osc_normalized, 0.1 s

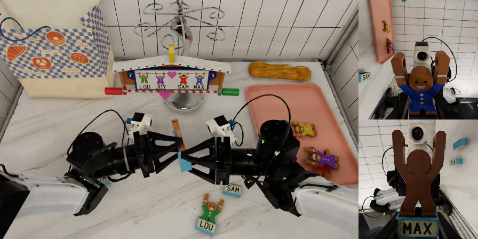R 245 -20 193, 7 99 -10, -7 -10 -99, 47. L 280 1 189, 22 -97 4, 6 6 100, 33. Camera 4 5 714, 56 -1 -83, -1 -100 1

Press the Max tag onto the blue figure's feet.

[0.012, 0.001, 0.000, 0.000, 0.000, 0.000, 0.93, 0.000, 0.000, 0.000, 0.000, 0.000, 0.000, 1.00]
